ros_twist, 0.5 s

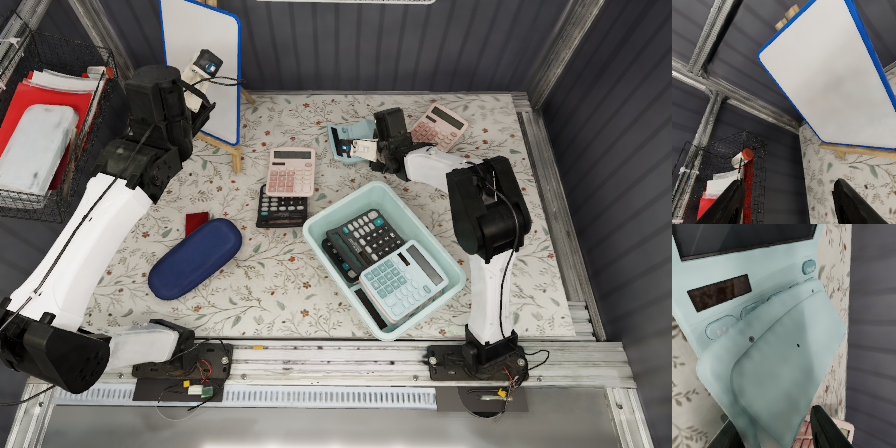R 523 -121 52, 71 12 -69, 70 -11 70, 39. L 402 276 360, 91 29 -30, -4 -65 -76, 58. Camera -126 -18 870, 46 1 -89, 1 -100 0

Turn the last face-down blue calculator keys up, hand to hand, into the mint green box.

right_twist: {linear: {x: 0.001, y: -0.001, z: 0.010}, angular: {x: -0.01, y: 0.00, z: 0.00}}
right_gripper: {position: 0.000}
left_twist: {linear: {x: -0.009, y: -0.096, z: -0.108}, angular: {x: -1.12, y: 0.13, z: -0.03}}
left_gripper: {position: 0.044}
